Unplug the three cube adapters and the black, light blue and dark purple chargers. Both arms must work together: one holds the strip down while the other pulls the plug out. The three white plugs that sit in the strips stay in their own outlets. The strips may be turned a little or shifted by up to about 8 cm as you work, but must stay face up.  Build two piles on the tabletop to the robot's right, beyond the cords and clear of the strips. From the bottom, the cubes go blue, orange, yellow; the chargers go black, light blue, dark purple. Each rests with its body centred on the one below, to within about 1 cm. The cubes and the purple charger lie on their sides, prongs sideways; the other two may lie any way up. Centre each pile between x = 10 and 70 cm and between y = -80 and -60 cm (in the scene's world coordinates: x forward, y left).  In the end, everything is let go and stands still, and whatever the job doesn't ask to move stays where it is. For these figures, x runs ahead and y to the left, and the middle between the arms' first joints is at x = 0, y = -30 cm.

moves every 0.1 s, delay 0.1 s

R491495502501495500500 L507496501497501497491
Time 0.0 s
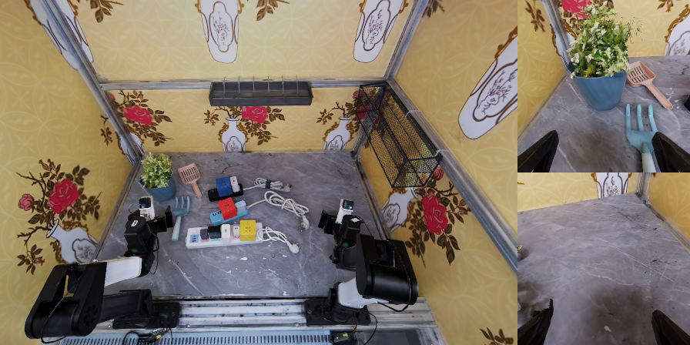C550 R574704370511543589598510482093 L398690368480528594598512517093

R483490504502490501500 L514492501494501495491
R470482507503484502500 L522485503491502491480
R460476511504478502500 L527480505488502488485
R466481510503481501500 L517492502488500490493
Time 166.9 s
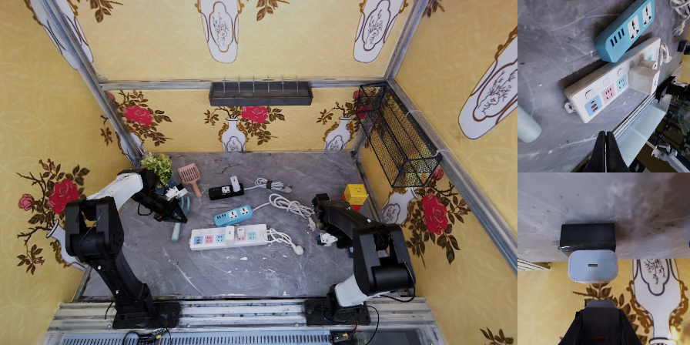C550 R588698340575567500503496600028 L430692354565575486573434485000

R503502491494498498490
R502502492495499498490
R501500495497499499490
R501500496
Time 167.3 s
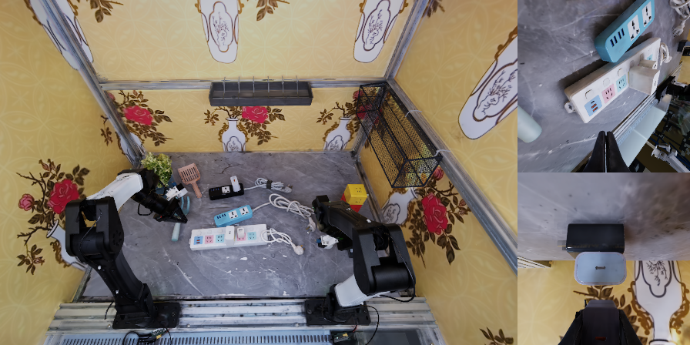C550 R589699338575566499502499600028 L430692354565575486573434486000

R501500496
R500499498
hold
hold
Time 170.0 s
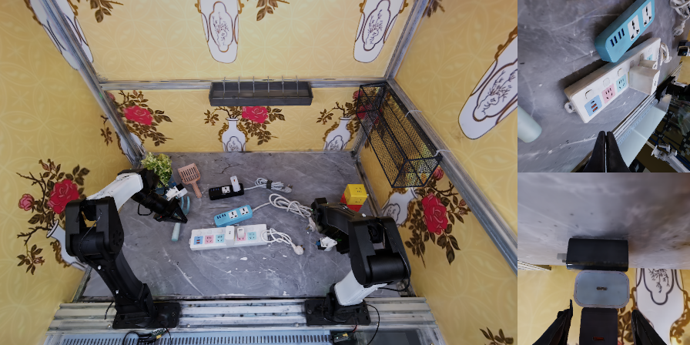C550 R589703338576565497502502600055 L430692354565575486573434486000

R494493501
R488486501
R480475501
R475469499
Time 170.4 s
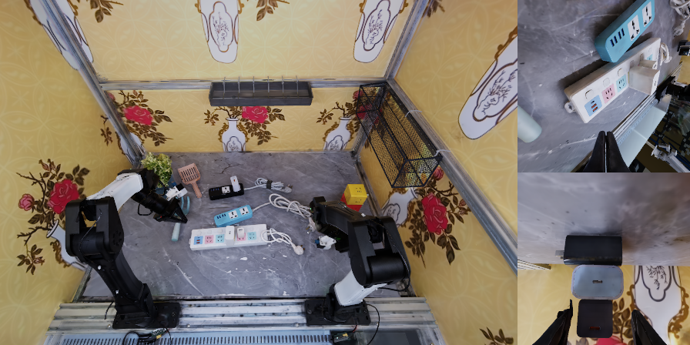C550 R587700340576565499502500600055 L430692354565575486573434486000

R475465494
R476464489496502501500
R480467486495503501500
R483470485495503501500
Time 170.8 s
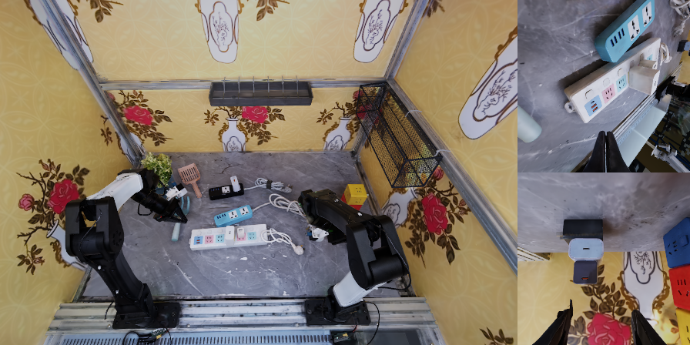C550 R579690343576565502500496600055 L430692354565575486573434486000

R491481485495503501500
R496490486494502500500
R499496487495502501500
R498497490496501501500
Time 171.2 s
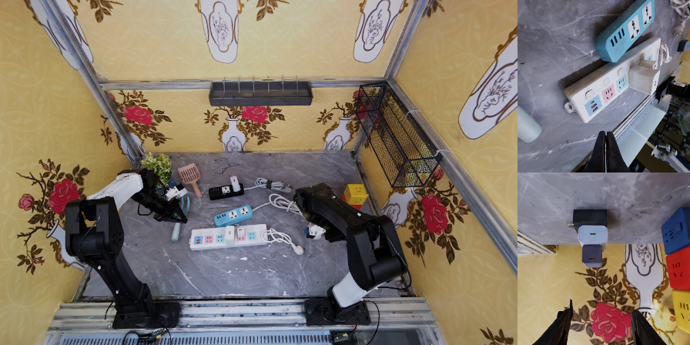C550 R576685341577564500502498600055 L430692354565575486573434486000

R498498492496500501500
R497498493497500501500
R498498495
R498498497
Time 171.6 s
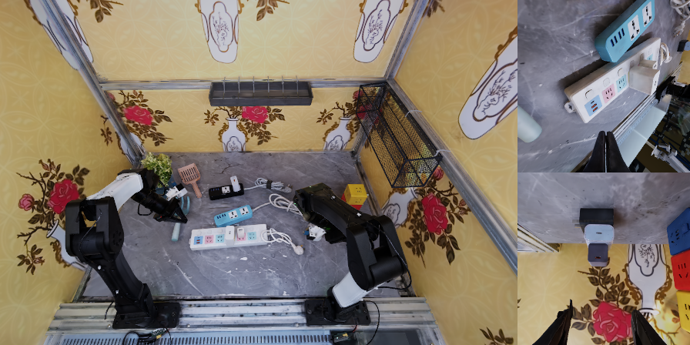C550 R576684340577564498502500600055 L430692354565575486573434486000

R499498498
R500498500
hold
hold
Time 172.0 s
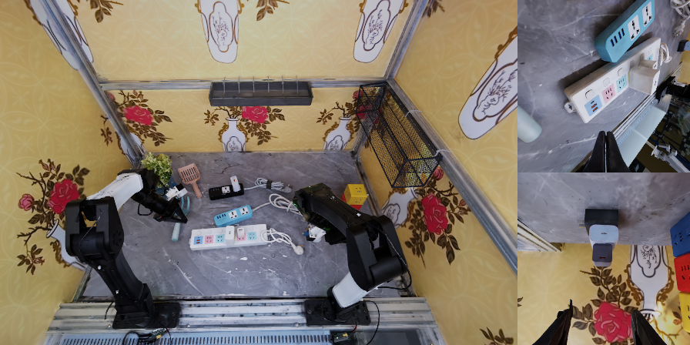C550 R576684339576564497502502600055 L430692354565575486573434486000

hold
hold
hold
hold
